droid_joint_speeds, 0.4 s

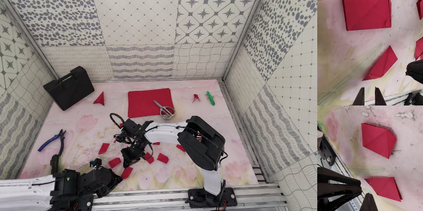R joints 55 109 69 -34 -38 21, 137 69 50, -40 53 -75, 46 -59 -66, 0. L joints -77 51 15 -20 -12 -105, 80 98 29, 30 -50 -81, 44 -69 58, 15. Camera -106 -68 794, 62 -3 -79, -5 -100 0

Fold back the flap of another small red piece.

[-0.01, 0.00, -0.01, 0.01, -0.01, 0.00, 1.00, 0.00, -0.01, 0.00, -0.01, 0.00, 0.00, 0.83]
